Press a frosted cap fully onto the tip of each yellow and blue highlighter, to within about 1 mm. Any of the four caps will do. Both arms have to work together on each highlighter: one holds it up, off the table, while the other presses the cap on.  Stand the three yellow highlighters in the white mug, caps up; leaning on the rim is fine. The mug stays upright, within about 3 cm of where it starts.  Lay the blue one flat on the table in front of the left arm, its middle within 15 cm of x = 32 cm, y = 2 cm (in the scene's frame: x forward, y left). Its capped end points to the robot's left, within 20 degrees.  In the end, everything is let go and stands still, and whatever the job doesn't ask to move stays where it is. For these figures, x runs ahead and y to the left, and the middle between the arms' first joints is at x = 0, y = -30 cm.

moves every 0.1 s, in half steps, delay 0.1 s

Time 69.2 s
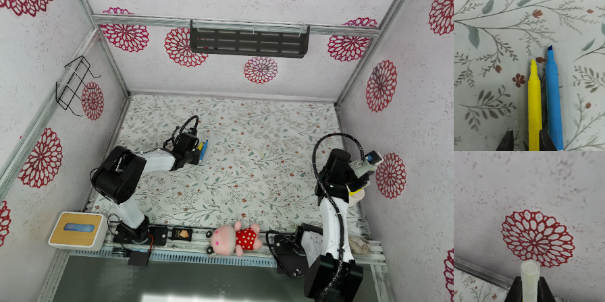C557 R630687348594524525526498404014 L469739400516578561596500474023

R528556530504490500490
R513564533508488497490
R501568536510488497490
R497560536514490495490
R497554536516492495490
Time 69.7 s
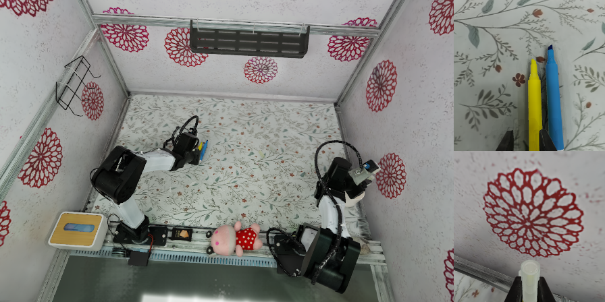C557 R635705348593528522525492404014 L469739400516578561596500473023

R495552537517492493490
R498532530517494493490
R500514524519496492490
R502490522521498492490
R502482520517498493490
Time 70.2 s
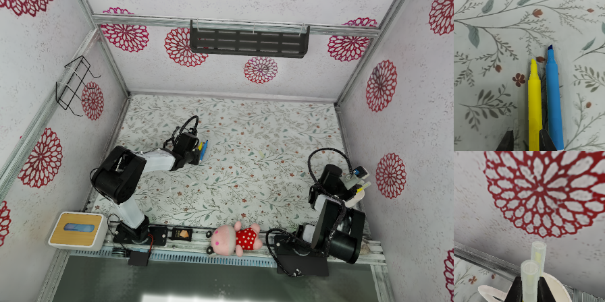C557 R634718351593528524527492404014 L469739400516578561596500473023

R501482516514498495490
R499486514510496497490
R499492512508496497490
R499494512506496500490
R499496510504496500490
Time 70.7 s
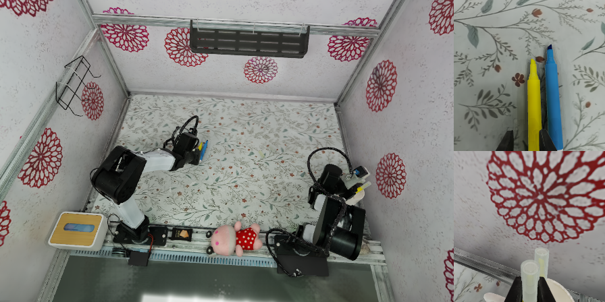C557 R635716352594524525527497404014 L469739400517578561596500473023

R499498508
R499500508
R498500506
R498500506
hold
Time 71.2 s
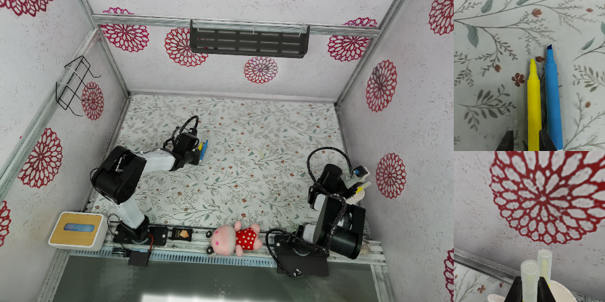C557 R634716353593524526528498404014 L469739400517578561596500473023

hold
hold
hold
R500500500500500500514
R500500500500500500511
R500500500500500500509
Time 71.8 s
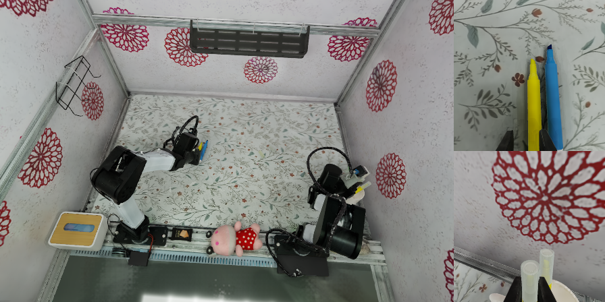C557 R634716353593524527528498404020 L469739400517578561596500473023

hold
hold
hold
R494490498
R486482495
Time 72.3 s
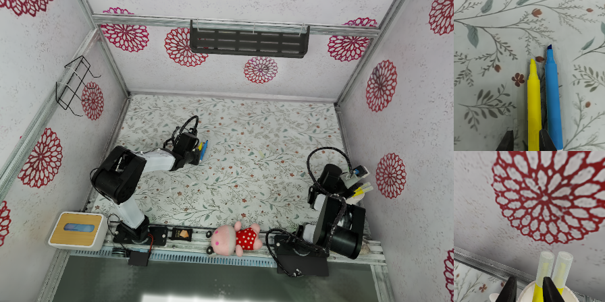C557 R634716353593524527529498404025 L469739400517578561596500473023

R467462495498498500500
R453450492494498502500
R426458508473482510500
R407478521449466516500
R389504537423448522500
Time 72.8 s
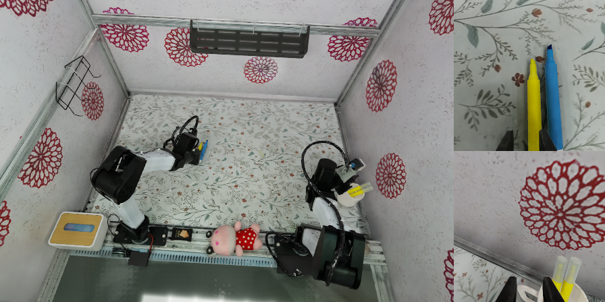C557 R624704358589524539540500408025 L469739400517578561596500473023

R379522542408436525500
R373530544400428526500
R369532542398424526500
R369548540400422526500
R368560536402422526500
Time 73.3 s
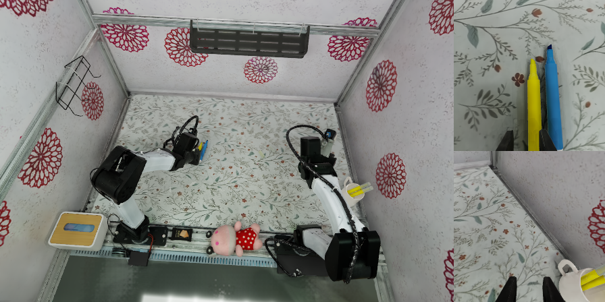C557 R599699374561556555577474441025 L469739400517578561596500473023

R370586532408426527500
R372600530412428527500
R374606530418430528500
R376604534422430528500
R374596536426432530500
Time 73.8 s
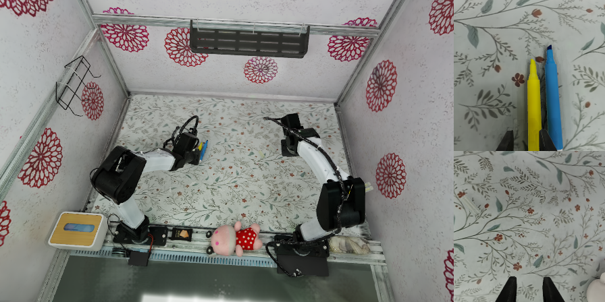C557 R574714388527589536596472497025 L469739400517578561596500473023

R374592536428432532500
R393588520436440527500
R414586505444448522500
R450568480459466515500
R476550472471480510500
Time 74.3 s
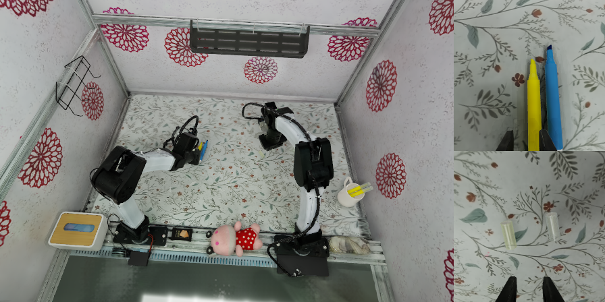C557 R553732400504600508592493538025 L469739400517578561596500473023

R494526468480488506500
R500516474486492503500
R502514476486496501500
R504514476486496499500
R504514476486498499500
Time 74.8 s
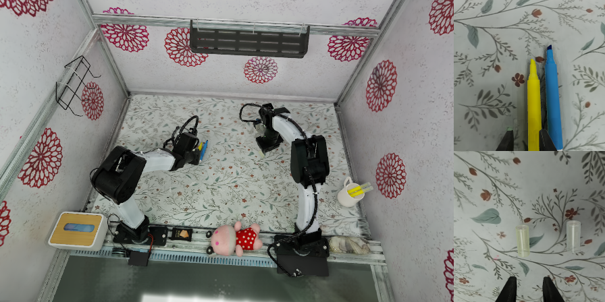C557 R550734399500600504590498544025 L469739400517578561596500473023

R504514476486498499500
R504514480488498499500
R503510486492498501500
R503504492
R504502496
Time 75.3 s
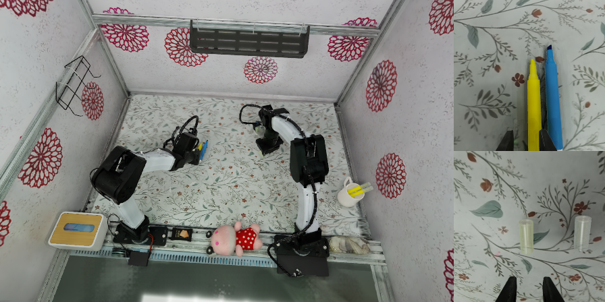C557 R550736397500600499589500545025 L469739400517578561596500473023

R504502498
hold
hold
R491516515 L504512500
R480532530500496500500 L508524499500498500500
R481548534 L508536499
